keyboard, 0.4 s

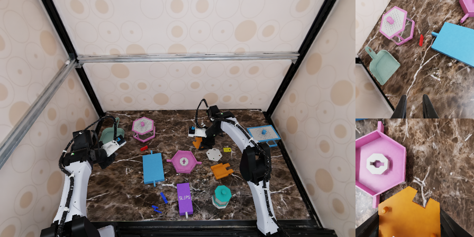R 116 819 564, -47 88 3, 3 -2 100, 71. L -297 709 436, 22 77 60, 61 37 -70, 20. Camera 907, -1 74 67, 100 1 0

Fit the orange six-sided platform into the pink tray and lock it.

R> a35 f4 s25 q10 x40 L> x1
